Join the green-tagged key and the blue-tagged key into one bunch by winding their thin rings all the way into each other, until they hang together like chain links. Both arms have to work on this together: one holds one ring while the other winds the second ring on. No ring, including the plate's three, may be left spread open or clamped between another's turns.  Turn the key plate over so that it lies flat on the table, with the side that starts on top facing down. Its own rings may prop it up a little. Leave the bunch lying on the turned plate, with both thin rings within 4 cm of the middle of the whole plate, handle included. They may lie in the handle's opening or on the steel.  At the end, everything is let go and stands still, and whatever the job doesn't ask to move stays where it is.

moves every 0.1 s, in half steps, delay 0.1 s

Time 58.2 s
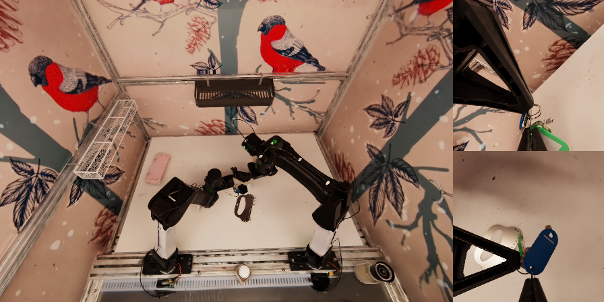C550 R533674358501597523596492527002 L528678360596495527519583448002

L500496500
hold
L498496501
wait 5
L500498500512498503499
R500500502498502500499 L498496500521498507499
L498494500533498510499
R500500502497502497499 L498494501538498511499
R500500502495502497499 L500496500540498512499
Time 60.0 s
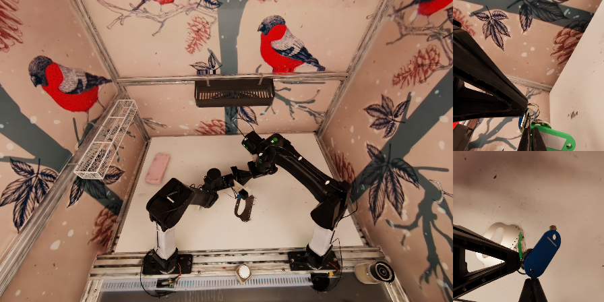C550 R532672358501598521596493528002 L528676360596494528513597479002

R501510502493502496499 L500496500542498514499
R500506502 L500496498542498514499
L502494499532500512499
L502494499521500507499
L502496499511502505499
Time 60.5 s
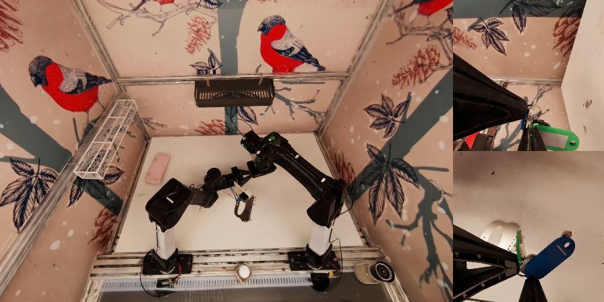C550 R532673358503598517596492528002 L528676360596494528506600500002

L502496499508502502499
L502496499
L502494499
L502494499
L502494499
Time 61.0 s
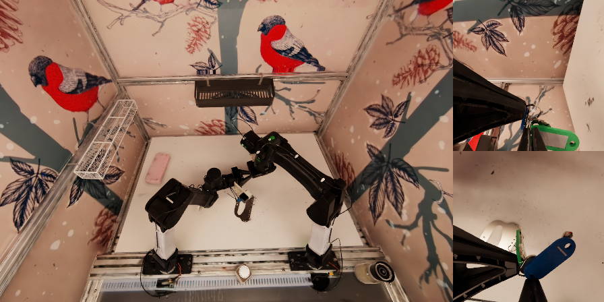C550 R532673358503599517596492527002 L528676360596495528505600503001

L502494499
L502494499
L502494499
L502494500
L500494500
L500494500
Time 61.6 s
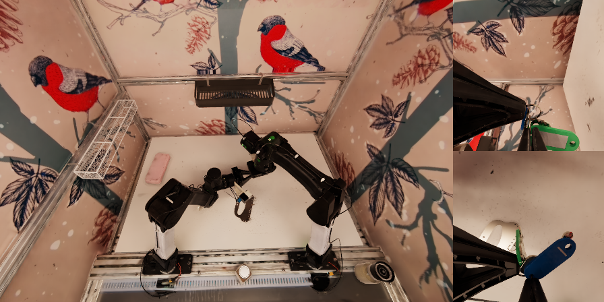C550 R532673358504599517596492527002 L528676360596495528504600504001

L500494500
R500500502500498500517 L500496500
R500500502500498500517 L500496500
R500500502500498500513 L500496500
R497498503
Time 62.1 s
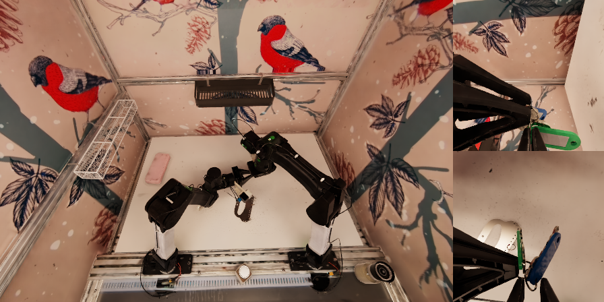C550 R533673358504599516596492527017 L528675360596494528505600504001

R497498503
R497498503
R496492499
R497486493
R513484491510498509500 L500504500
